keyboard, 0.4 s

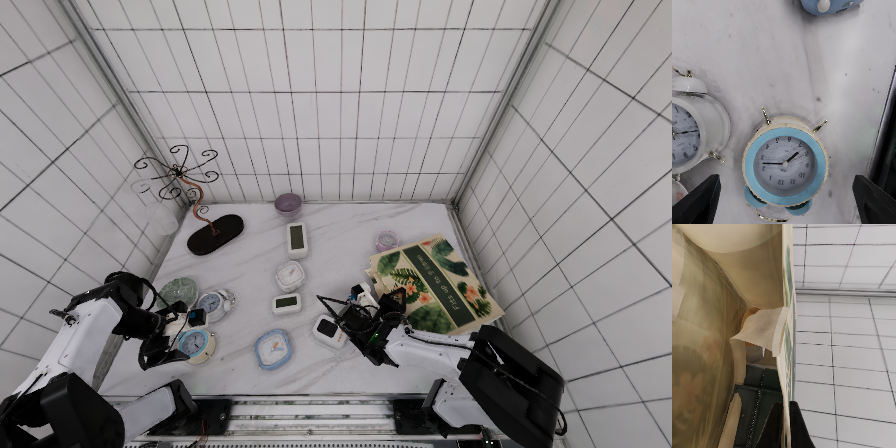R 181 668 322, 57 13 81, 6 -99 12, 6. L -387 707 213, 34 94 6, 21 -1 -98, 91. Camera 800, 0 76 65, 100 0 0

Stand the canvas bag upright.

R> d47 f7 w3 e2 l1 x6
